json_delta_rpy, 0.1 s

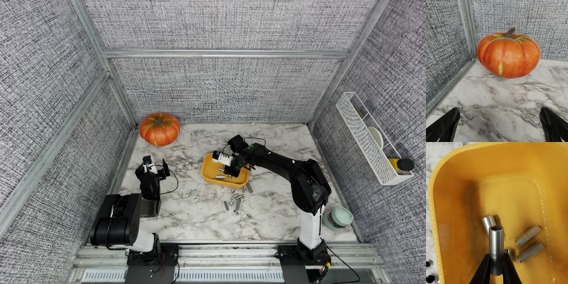R 353 -4 72, 14 42 -90, 94 -35 -2, 14. L 366 350 124, 96 23 -18, 23 -97 0, 92. Camera -109 66 872, 63 0 -78, 0 -100 0

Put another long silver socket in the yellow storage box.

{"right": {"position": {"x": 4.5, "y": 2.9, "z": -7.1}, "rotation": {"roll": 0.3, "pitch": 0.1, "yaw": -1.3}, "grip": 0.00}}
